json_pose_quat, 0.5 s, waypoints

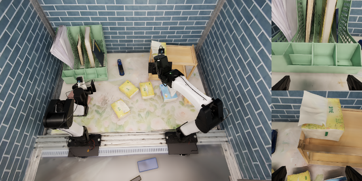R 399 -170 257, 84 -4 -55, -2 -100 4, 92. L 368 324 118, 97 10 -21, 11 -99 2, 93. Camera -197 8 966, 50 -3 -86, -4 -100 2
{"right": {"position": [0.399, -0.170, 0.257], "rotation": [0.021, 0.879, -0.001, 0.476], "gripper": 0.092}, "left": {"position": [0.368, 0.324, 0.118], "rotation": [0.028, -0.776, -0.048, -0.629], "gripper": 0.093}}

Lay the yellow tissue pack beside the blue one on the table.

{"right": {"position": [0.484, -0.195, 0.248], "rotation": [0.033, 0.871, -0.043, 0.489], "gripper": 0.093}}
